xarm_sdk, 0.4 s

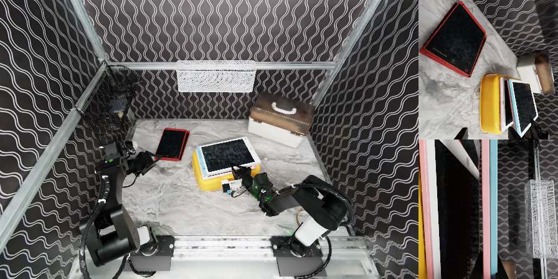R 317 -52 130, 81 57 -13, 12 4 99, 10. L 311 303 184, 57 -56 -59, 18 -62 76, 49. Camera -119 58 882, 62 0 -78, 1 -100 0
right.set_servo_cartesian([317.5, -51.5, 129.8, 97.3, -1.9, 124.6])
right.set_gripper_position(92)
left.set_servo_cartesian([311.4, 303.2, 183.5, 127.8, -14.7, 34.3])
left.set_gripper_position(445)

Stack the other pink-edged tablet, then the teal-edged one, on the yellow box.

right.set_servo_cartesian([320.2, -49.9, 93.1, 99.5, -2.8, 124.5])
right.set_gripper_position(0)
left.set_servo_cartesian([311.4, 303.3, 183.5, 127.8, -14.7, 34.3])
left.set_gripper_position(456)
